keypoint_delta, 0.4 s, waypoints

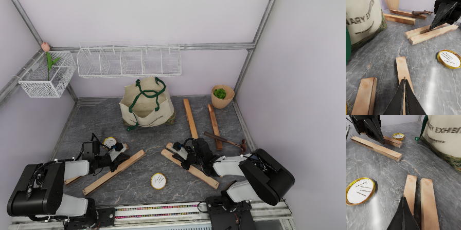R 23 789 369, -79 53 32, 37 -2 93, 0. L -226 797 366, 77 50 40, 48 -3 -88, 0. Camera 855, 1 77 64, 100 -2 0

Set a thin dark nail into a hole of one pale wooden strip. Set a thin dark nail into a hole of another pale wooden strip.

R494513510484455519482456510 L514507507509460524513460516
